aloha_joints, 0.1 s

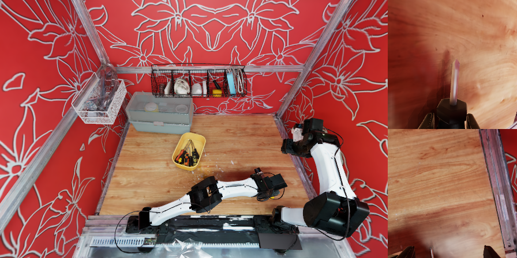R joints -16 77 75 -63 -2 -3, 293 -394 215, 41 -10 -91, -24 -97 0, 60. L joints -77 153 133 -36 -3 -86, 155 -319 23, 18 -52 -83, 11 -83 55, 30. Camera -124 78 890, 64 1 -77, 0 -100 -1
[-1.339, 2.667, 2.329, -0.635, -0.057, -1.496, 0.32, -0.280, 1.342, 1.306, -1.105, -0.038, -0.056, 0.64]

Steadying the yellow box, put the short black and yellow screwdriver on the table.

[-1.338, 2.679, 2.321, -0.601, -0.052, -1.491, 0.00, -0.280, 1.342, 1.306, -1.105, -0.038, -0.056, 0.64]
